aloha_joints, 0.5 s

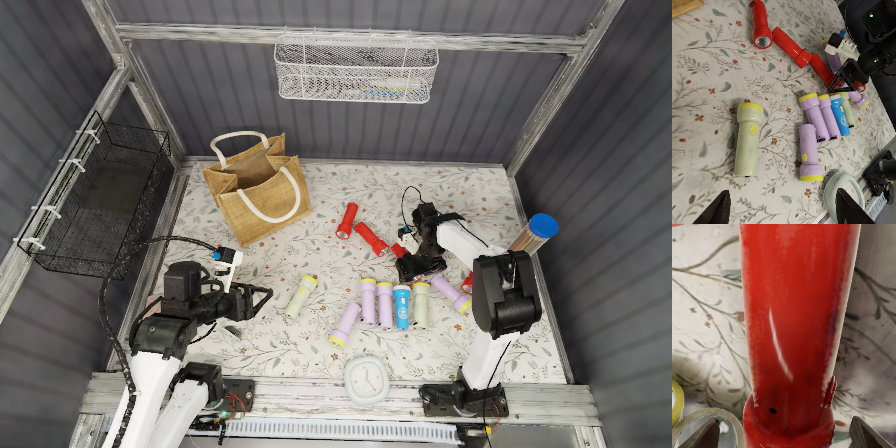R joints 12 109 73 -56 -7 -11, 315 -211 30, -8 12 -99, 40 -91 -15, 76. L joints -5 38 38 -45 38 -11, 193 185 197, 50 -66 -56, -35 -74 57, 62. Camera -98 6 968, 53 1 -85, 2 -100 0
[-0.091, 0.658, 0.665, -0.792, 0.658, -0.200, 0.68, 0.207, 1.907, 1.266, -0.974, -0.128, -0.196, 0.84]

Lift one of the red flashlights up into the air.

[-0.091, 0.658, 0.665, -0.792, 0.658, -0.200, 0.68, 0.210, 1.911, 1.237, -0.915, -0.125, -0.176, 0.57]
